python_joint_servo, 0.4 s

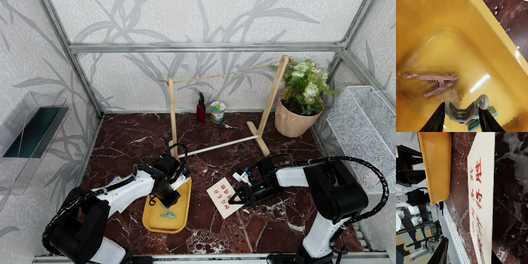R joints 16 103 42 -24 -63 5, 211 -89 48, -21 87 -45, 10 -44 -89, 39. L joints -30 86 47 -39 3 16, 234 155 47, 13 -15 -98, -73 -68 1, 42. Camera -123 50 886, 64 0 -77, -1 -100 0
right.servo_j([0.273, 1.806, 0.735, -0.425, -1.104, 0.081])
right.gripper.move(0.039)
left.servo_j([-0.524, 1.493, 0.820, -0.685, 0.057, 0.281])
left.gripper.move(0.042)

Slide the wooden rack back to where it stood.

right.servo_j([0.210, 1.752, 0.813, -0.685, -1.103, -0.058])
right.gripper.move(0.040)
left.servo_j([-0.522, 1.431, 0.946, -0.877, 0.059, 0.283])
left.gripper.move(0.052)
